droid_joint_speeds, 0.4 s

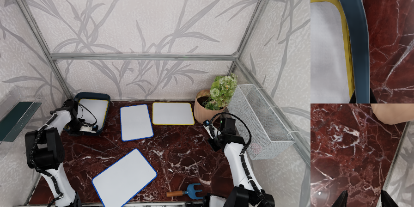R joints -14 70 53 -41 1 -44, 300 -384 151, 51 -15 -85, 38 -84 38, 44. L joints 12 114 88 -54 0 102, 407 386 70, 17 4 -98, -99 2 -17, 7. Camera -121 -34 888, 69 -3 -73, -2 -100 2

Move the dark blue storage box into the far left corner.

[0.00, 0.00, 0.00, 0.00, 0.00, 0.00, 0.52, 0.00, 0.01, 0.01, -0.01, 0.00, 0.01, 1.00]
